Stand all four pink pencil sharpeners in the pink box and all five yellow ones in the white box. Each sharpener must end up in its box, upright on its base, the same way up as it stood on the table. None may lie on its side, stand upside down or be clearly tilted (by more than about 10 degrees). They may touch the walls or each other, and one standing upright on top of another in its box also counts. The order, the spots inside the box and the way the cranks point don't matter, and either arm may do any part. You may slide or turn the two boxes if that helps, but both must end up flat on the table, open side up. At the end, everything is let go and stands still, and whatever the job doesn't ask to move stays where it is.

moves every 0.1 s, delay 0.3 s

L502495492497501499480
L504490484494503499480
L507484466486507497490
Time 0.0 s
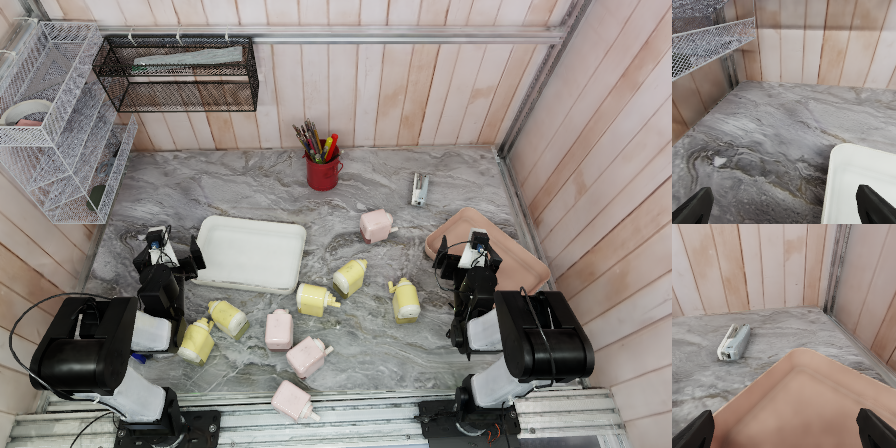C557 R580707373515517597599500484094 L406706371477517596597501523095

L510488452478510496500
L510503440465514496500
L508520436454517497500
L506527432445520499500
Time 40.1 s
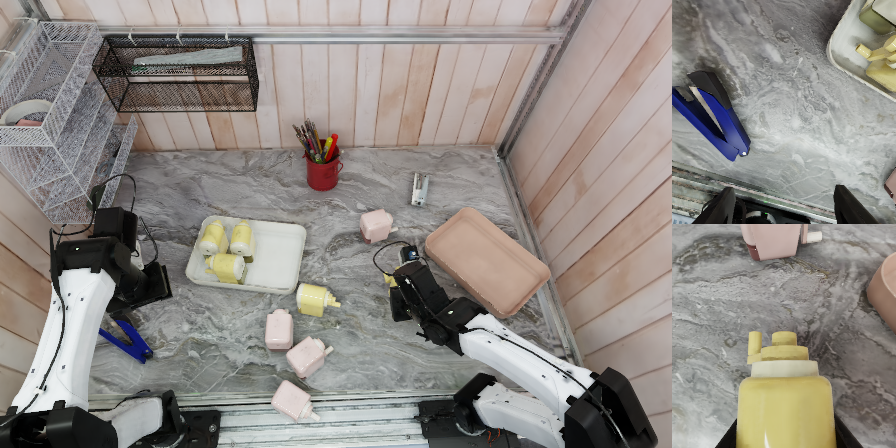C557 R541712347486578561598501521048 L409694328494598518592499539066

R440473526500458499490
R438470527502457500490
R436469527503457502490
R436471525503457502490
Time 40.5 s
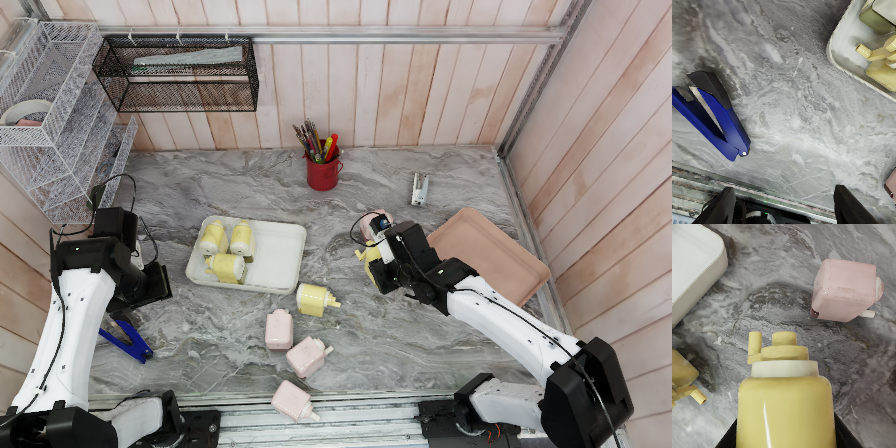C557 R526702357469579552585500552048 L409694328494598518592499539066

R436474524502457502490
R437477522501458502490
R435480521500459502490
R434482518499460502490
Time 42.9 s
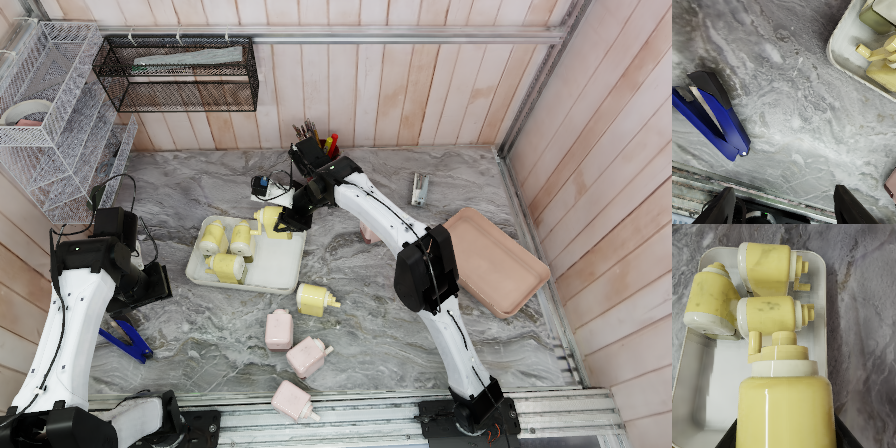C557 R469701383438579503506501600048 L409694328494598518592499539066

R501496501
R501496501
R501497501
R501498500
R501498500
R501498500
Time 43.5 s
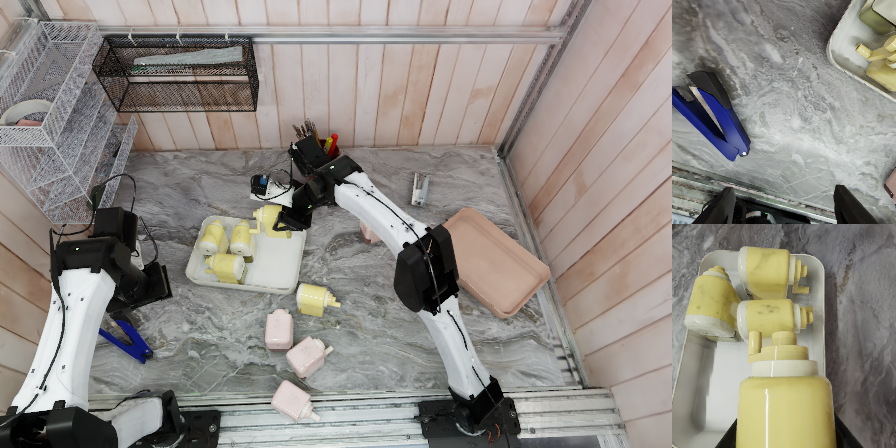C557 R468700383438578504506500600048 L409694328494598518592499539066

hold
hold
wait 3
R501502500
R501502500
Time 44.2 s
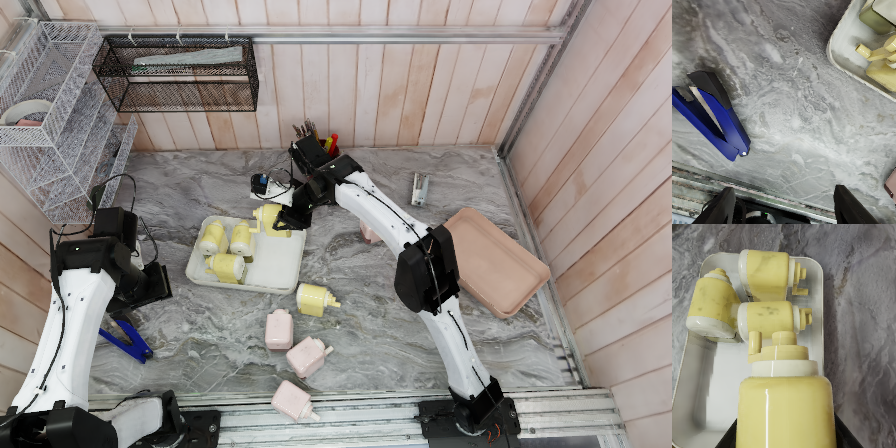C557 R468699383437578504506499600048 L409694328494598518592499539066

R502509495
R503515490
R504522483
R501524481
R495525490
R491525501
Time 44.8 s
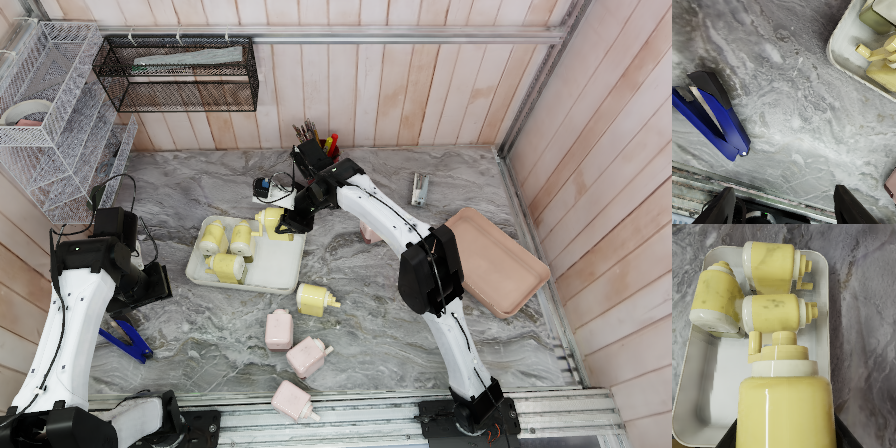C557 R470701382438578504506500600048 L409694328494598518592499539066

R490528514502501502490
R494535518
R496543517
R497550514496501498490
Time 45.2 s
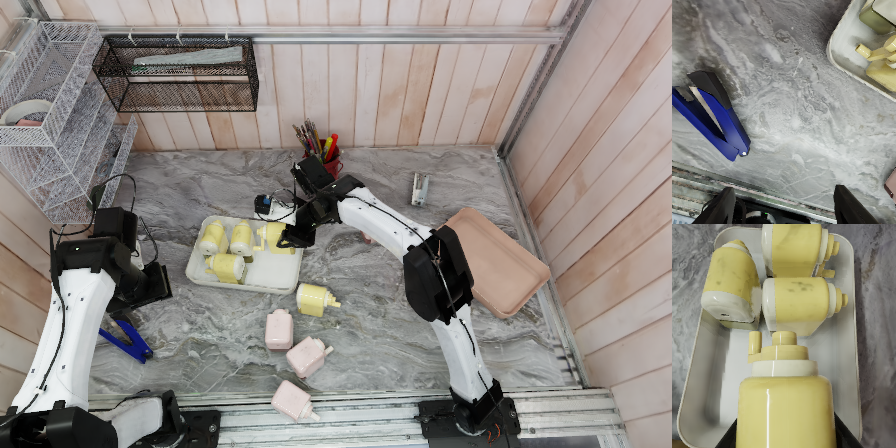C557 R470707376438578504504499600048 L409694328494598518592499539066

R499547512496501498490
R500539511
R499529508
R499525506
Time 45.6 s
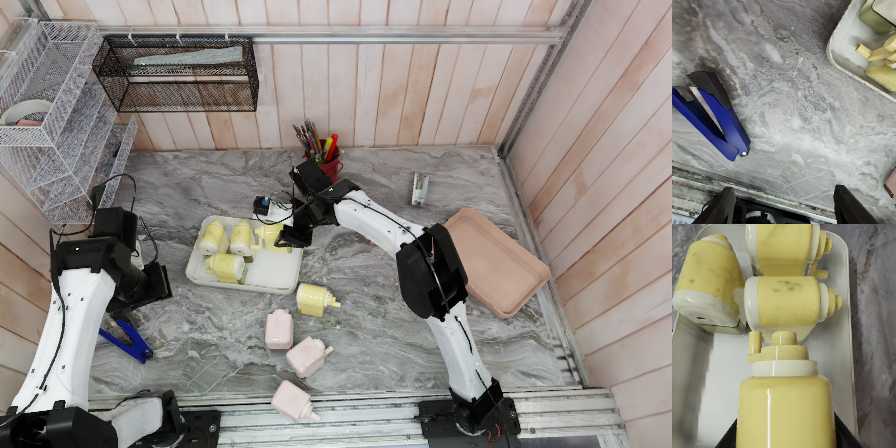C557 R468713379437578505505498600048 L409694328494598518592499539066

R500525504
R500526503497500499490
R500526502497500499490
R501526502497500499490
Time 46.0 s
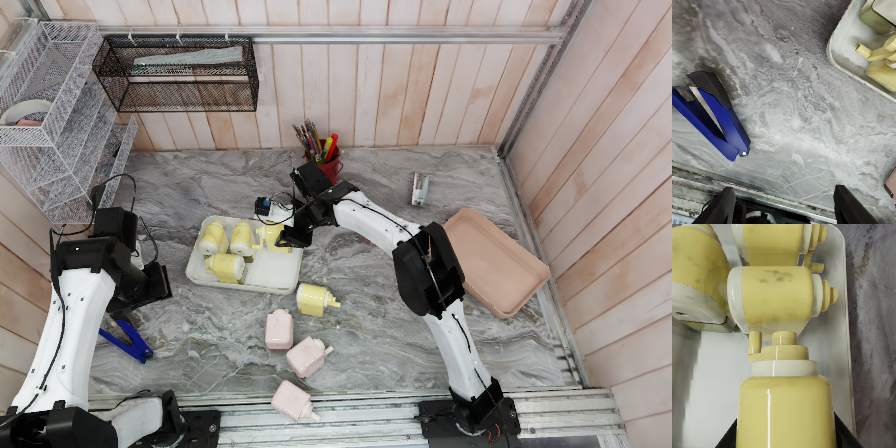C557 R468715381437577506505497600048 L409694328494598518592499539066

R502525500496500498490
R502518498496500499490
R501509497
R500502497
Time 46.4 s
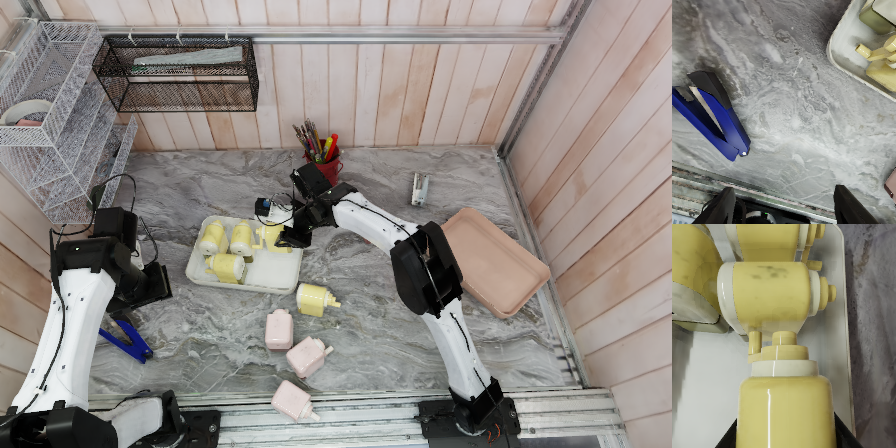C557 R468718382437578506506497600048 L409694328494598518592499539066

R499499498
hold
hold
hold
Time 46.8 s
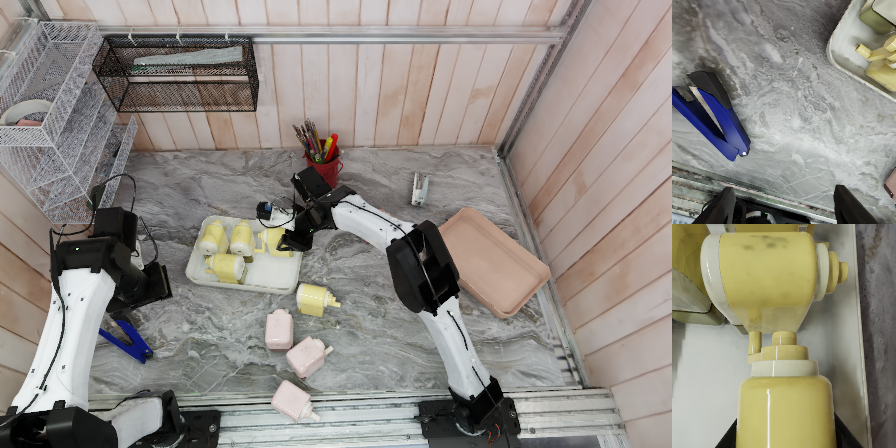C557 R468721382438578504506499600048 L409694328494598518592499539066

hold
hold
R500498500500500500520
R500498500500500500520
R500498500500500500518
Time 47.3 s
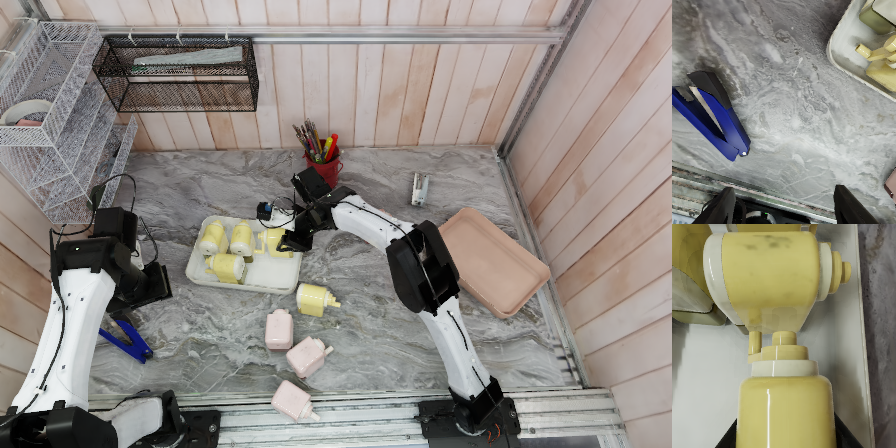C557 R468722382438578503505500600048 L409694328494598518592499539066

hold
hold
hold
R502490500
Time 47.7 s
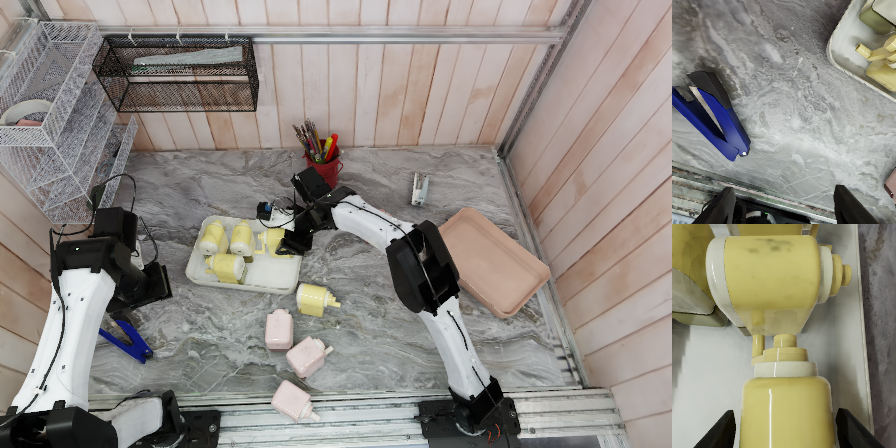C557 R468721382437578503505500600066 L409694328494598518592499539066

R502480500
R508459496501501498508
R512440492501502497508
R523434482501503495500
R531434474502504494500
R541456458500504492500
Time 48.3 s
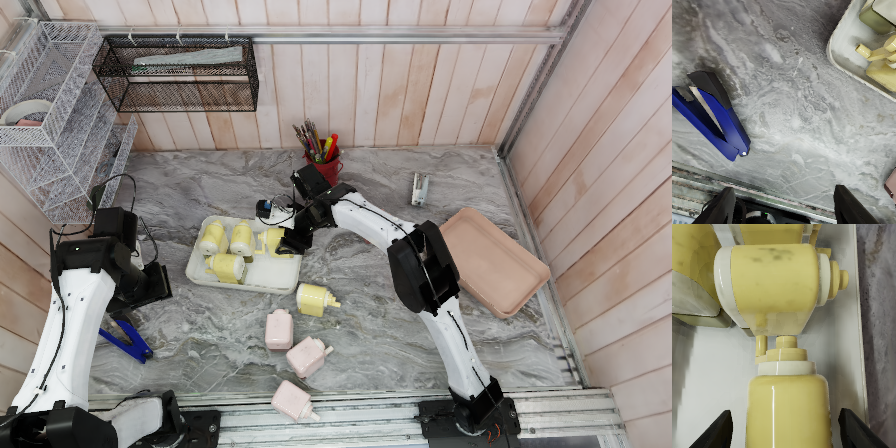C557 R468719381438578502505501600070 L409694328494598518592499539066

R547482445498505489500
R546509435496506486500
R539519433497507487500
R527518439499506490500
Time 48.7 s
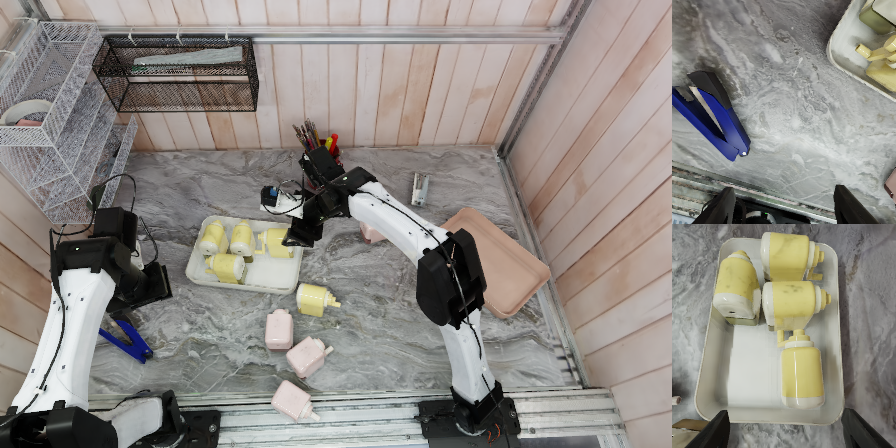C557 R477698373440580506507498600074 L409694328494598518592499539066

R521511450502506494500
R514506471504506498500
R511505482504505499500
R505503494504504500500
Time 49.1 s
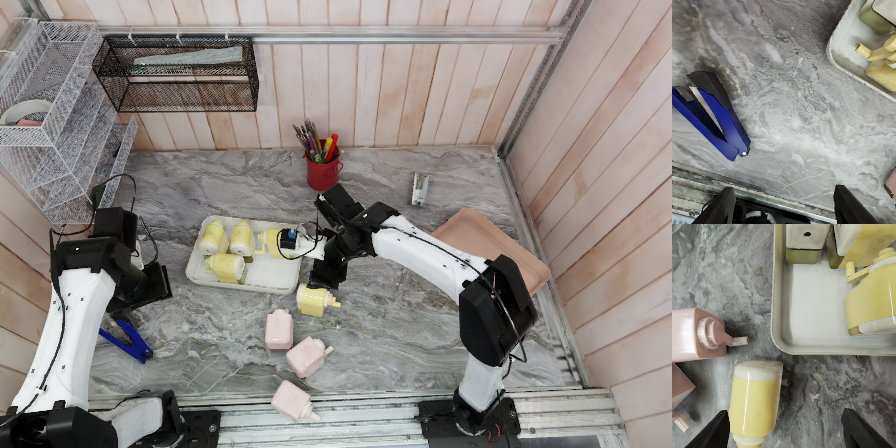C557 R490703352450587502509504599074 L409694328494598518592499539066

R502501500503503499500
R501499502503503500500
R501499502502502500500
hold
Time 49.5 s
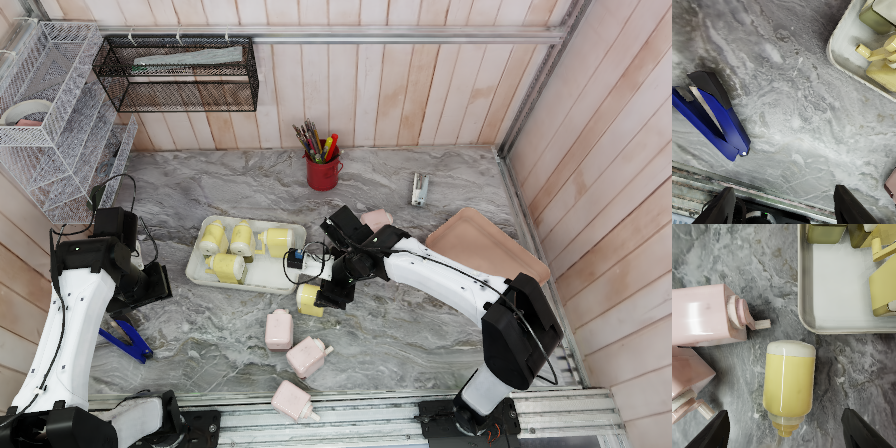C557 R494705342452588504512502599074 L409694328494598518592499539066

hold
hold
hold
hold
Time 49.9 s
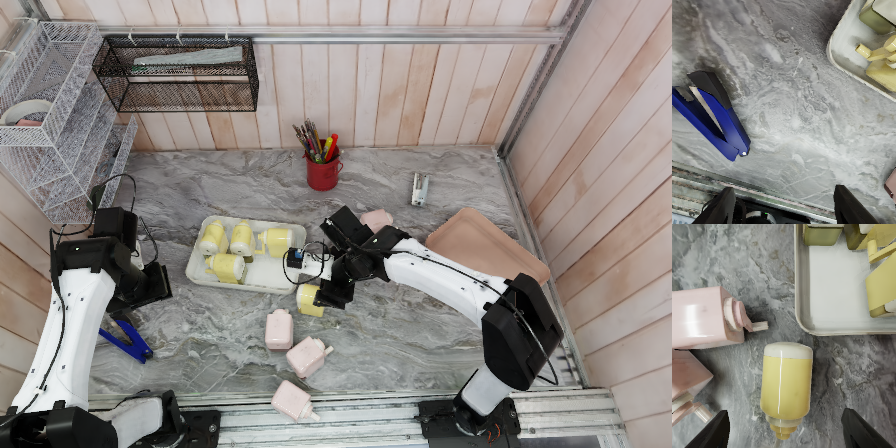C557 R494705343452587505513501599074 L409694328494598518592499539066

hold
hold
hold
R497508500500501500500
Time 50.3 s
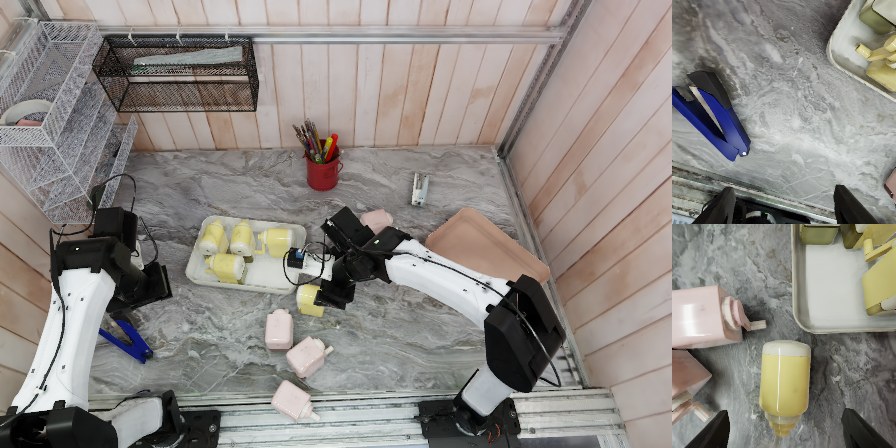C557 R494705343452587507514500599074 L409694328494598518592499539066

R495516500
R490526501500502499500
R486532503500504499500
R484537506500504500500
R487541507499505499500
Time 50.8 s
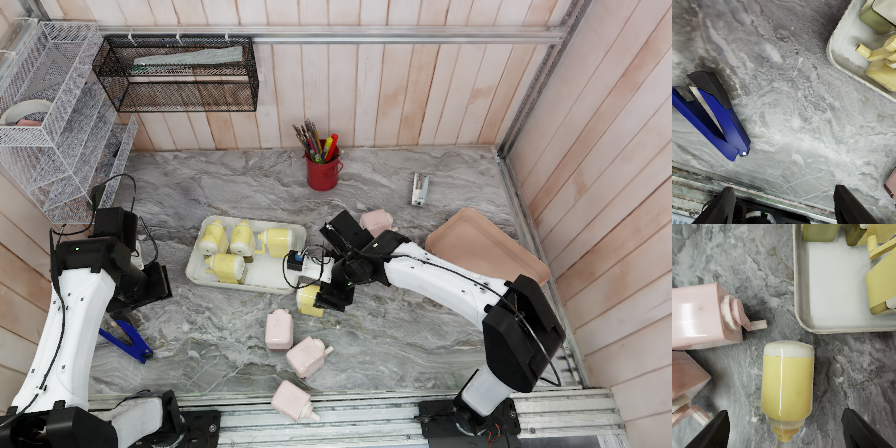C557 R494707342452587507515500599074 L409694328494598518592499539066

R491535508500504500500
R492527508
R493517506501501501460
R495512505500501500460
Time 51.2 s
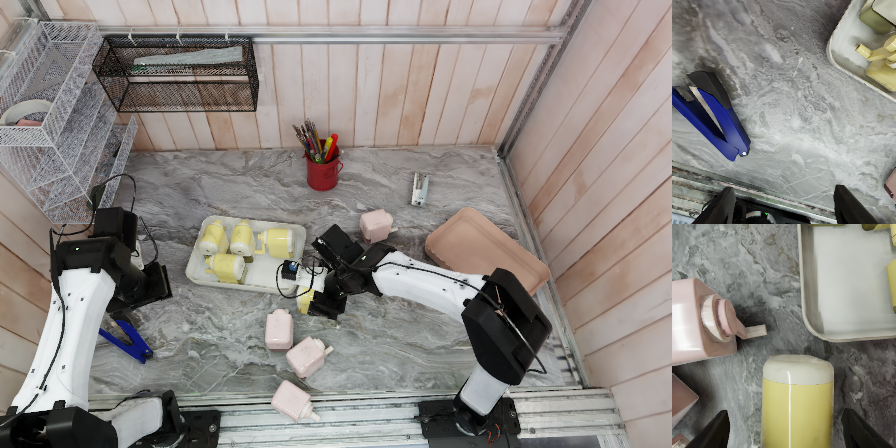C557 R491717342453588508517500598074 L409694328494598518592499539066

R497510503499500500460
R498510502499500499460
R498510501499500499460
R498510501499500499460
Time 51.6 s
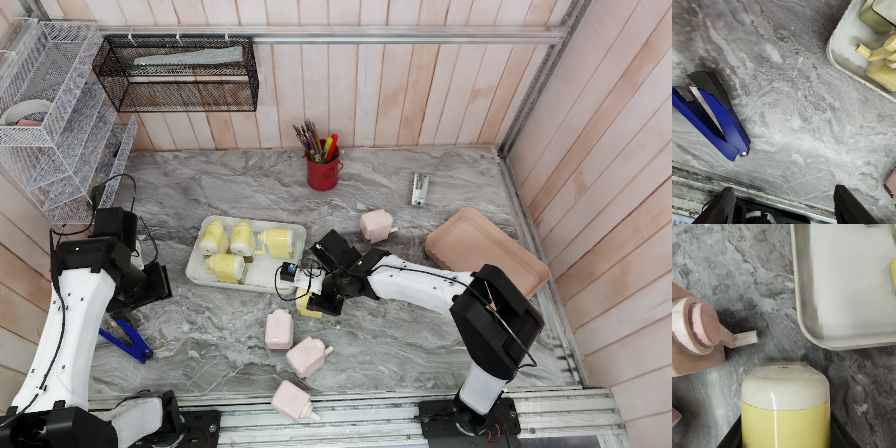C557 R489720343452587510519499598046 L409694328494598518592499539066

R501500503
R505489505
R515469509
R523450514
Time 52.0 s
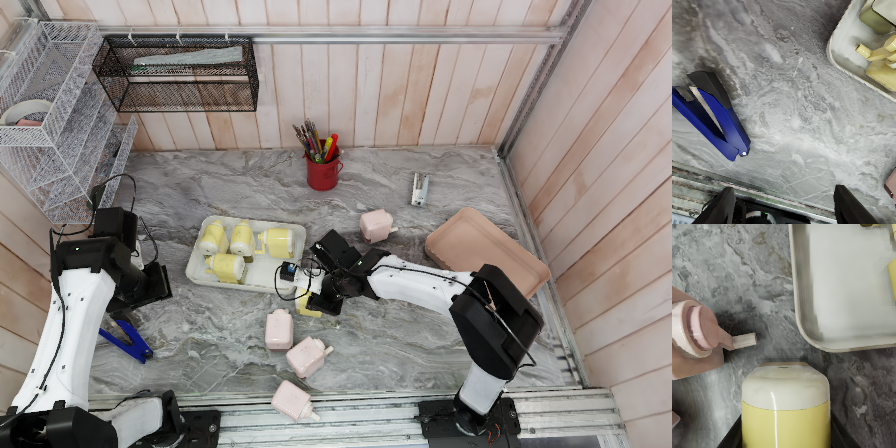C557 R489720343452587511519499598046 L409694328494598518592499539066

R521436521
R516430521502498502490
R492434517501497502490
R474443514499497501490
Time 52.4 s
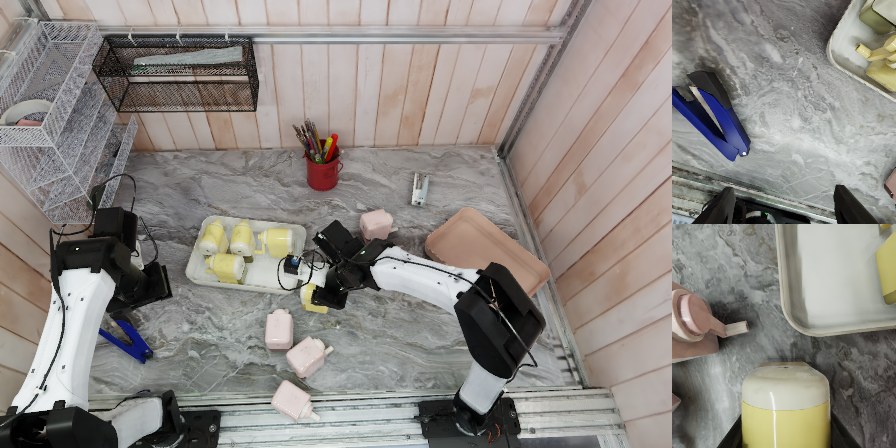C557 R493716347455589510522500598046 L409694328494598518592499539066

R452457517497498500490
R439474518495500499490
R440496516494502497490
R447508515495503497490
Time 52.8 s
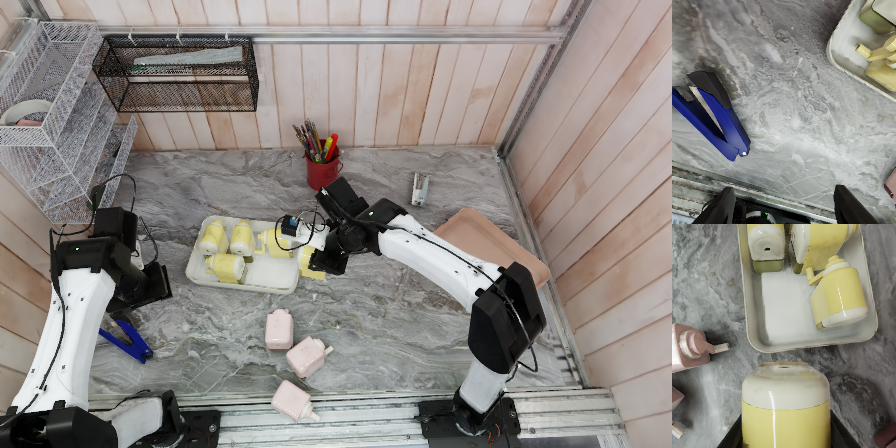C557 R491696356452587515523496597046 L409694328494598518592499539066

R464522508496504497490
R475529503498504498490
R487527499499503499490
R490521501
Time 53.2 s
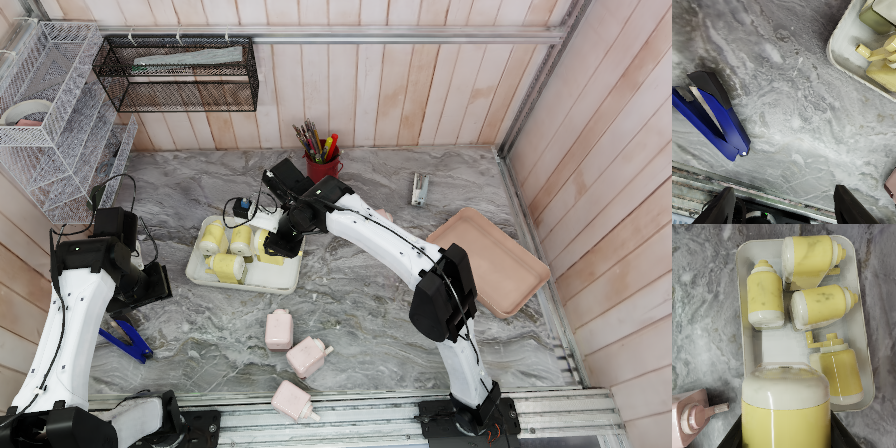C557 R466694363452587511521499598046 L409694328494598518592499539066

R492511504501502502490
R494503506502502502490
R494497506502501503490
R496495504502501502490
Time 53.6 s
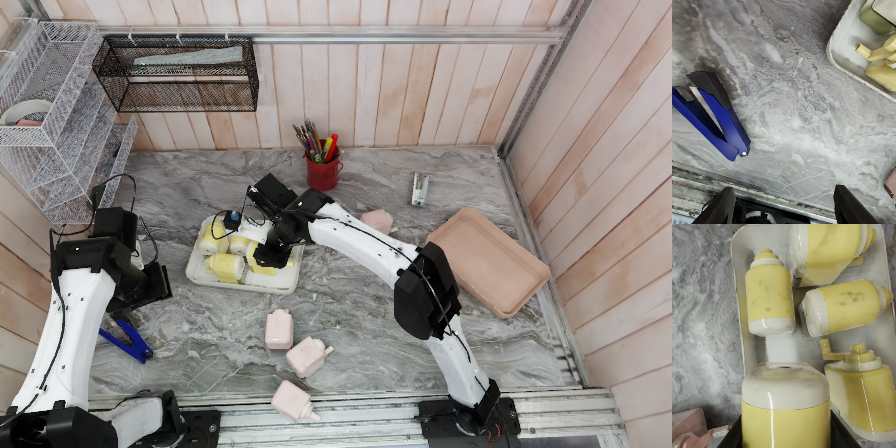C557 R463704361456589510523501597046 L409694328494598518592499539066

R497496503
R497497502
R498497502
R498497502
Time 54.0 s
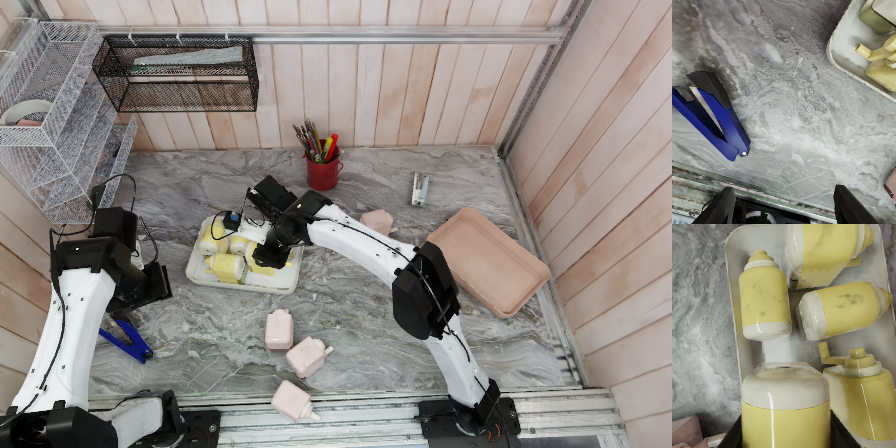C557 R462705362455589511524500597046 L409694328494598518592499539066

R498497501
R498497501
R499497501
R499497501
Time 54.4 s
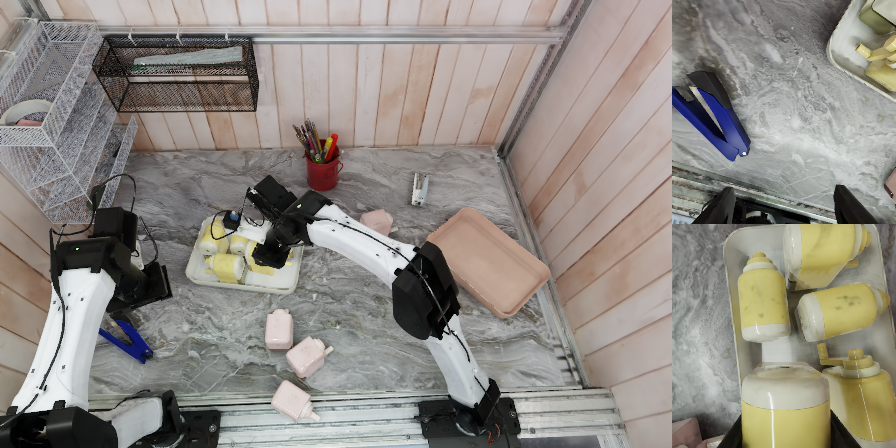C557 R462704363455588512524500597046 L409694328494598518592499539066

R499497501
R499498501
R499498501
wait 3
R501502500
hold
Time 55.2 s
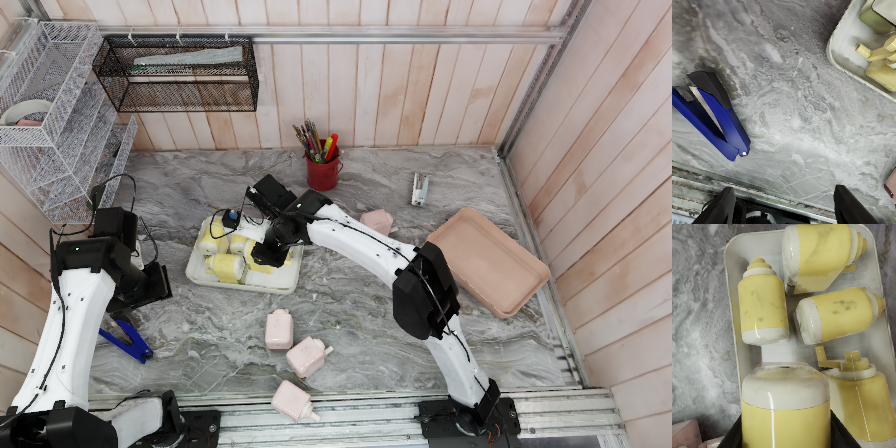C557 R461704363454588512524499597046 L409694328494598518592499539066

R499510497
R497519494
R499530492
R502538491
R495530494500499501490
R485516499502500503490
R490509504503500504490
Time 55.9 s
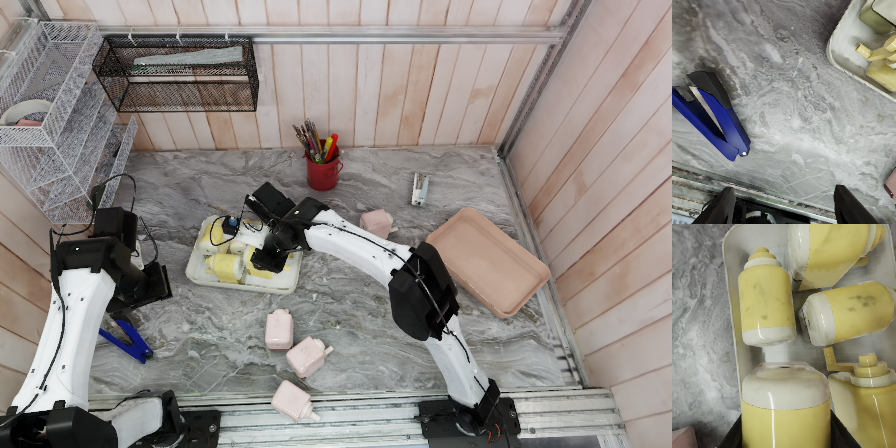C557 R461710361455589511524500597046 L409694328494598518592499539066

R502512504
R511513505
R514514503
R511504503
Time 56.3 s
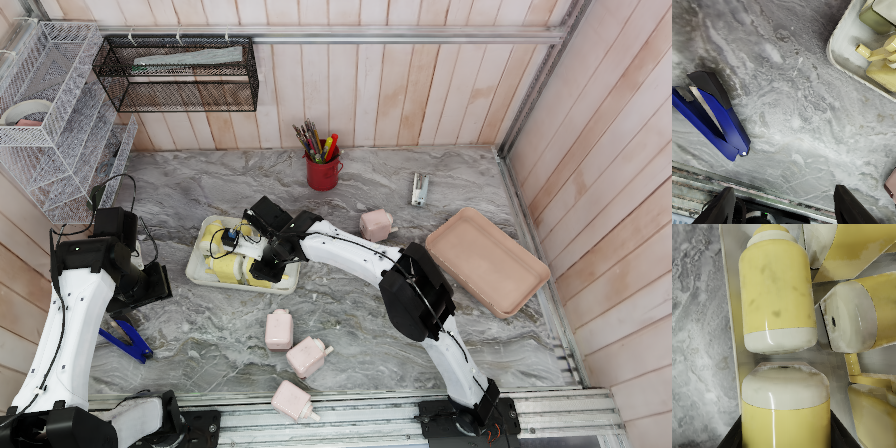C557 R459717360454588511523500597046 L409694328494598518592499539066

R511503501
R511503499
R511503499
R511504499
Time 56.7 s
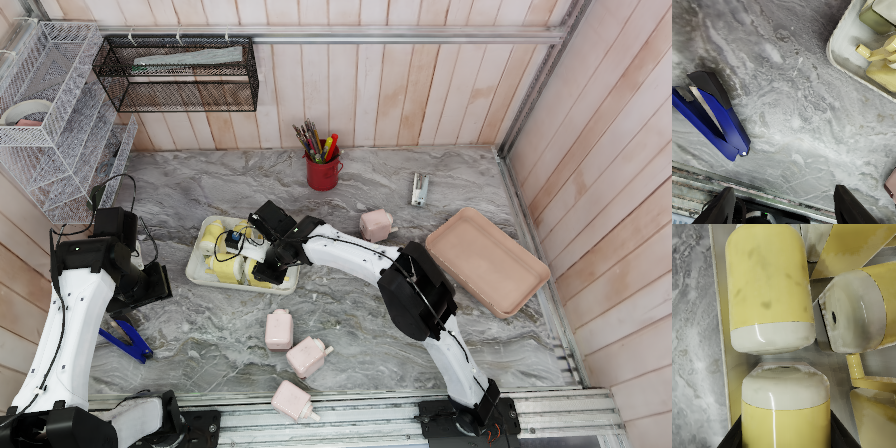C557 R459720361452587512524500597046 L409694328494598518592499539066

R511503499
R510503499
R510504499499499497490
R508503499499500497490
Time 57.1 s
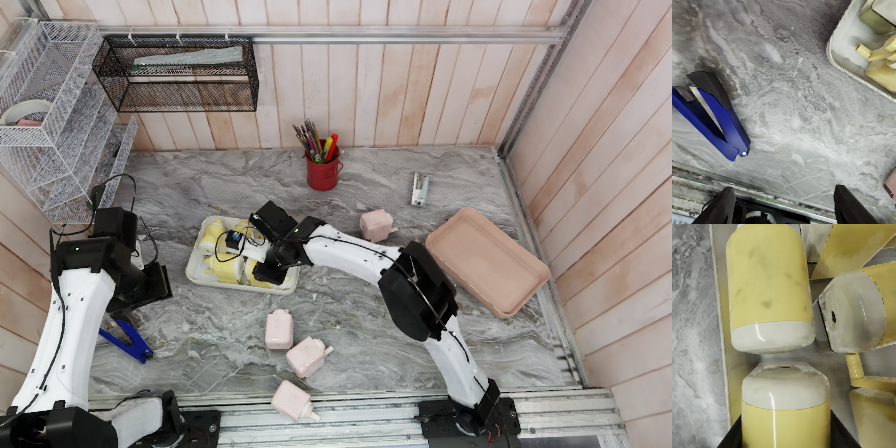C557 R459720361452587512524499597046 L409694328494598518592499539066

R507503498499500497490
R506503497498500497490
R505503497498500497490
R504503497
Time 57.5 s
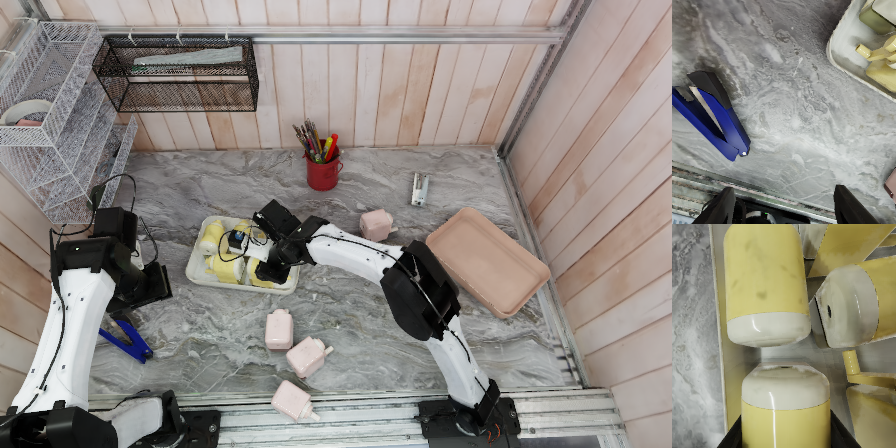C557 R460720361451586512523499597046 L409694328494598518592499539066

R502503497
R501502498
R501502498
R500502499
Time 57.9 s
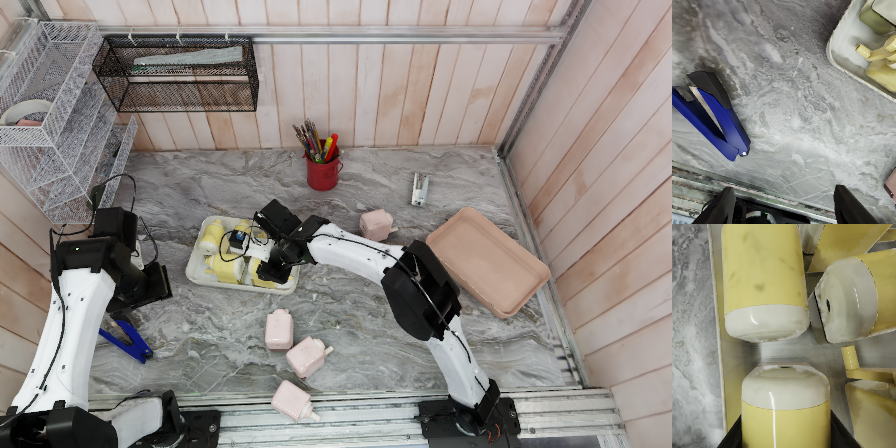C557 R461720361452587512523499597046 L409694328494598518592499539066

hold
hold
R499502500
R498501500
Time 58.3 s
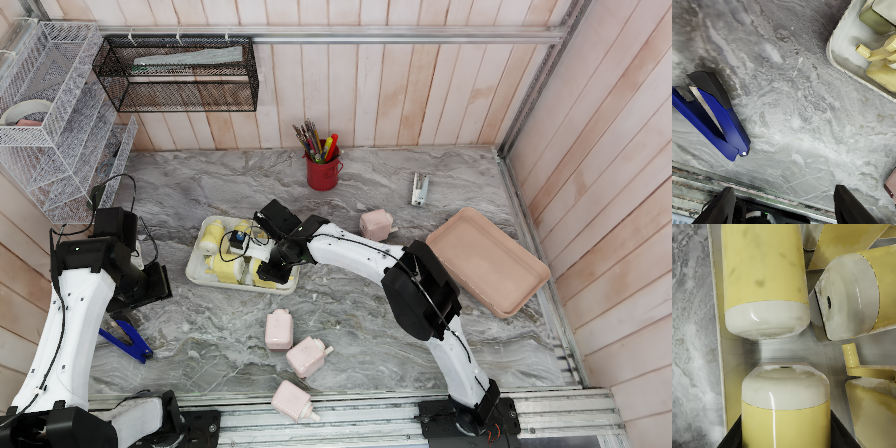C557 R462720361453587512523499597046 L409694328494598518592499539066

R498502500
R498501500500500501521
R498502500500500501521
R498502500500500501519
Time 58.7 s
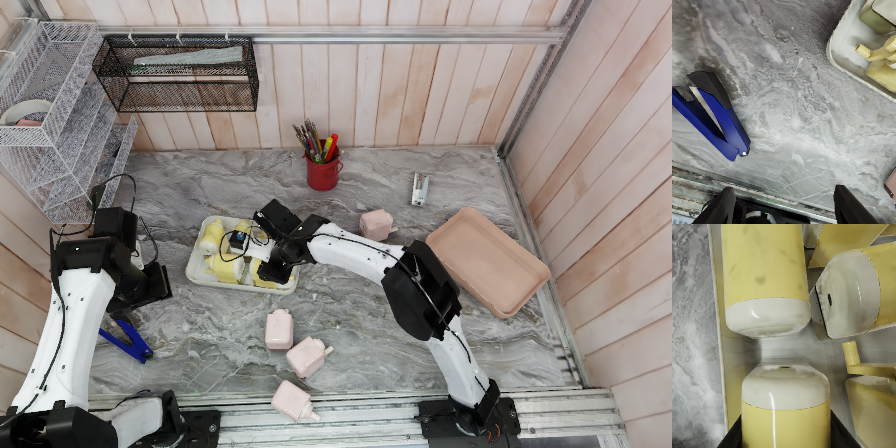C557 R462720361453588511523499597046 L409694328494598518592499539066

R495500502
R495499503502500503500
R495499503502500503500
R496488503
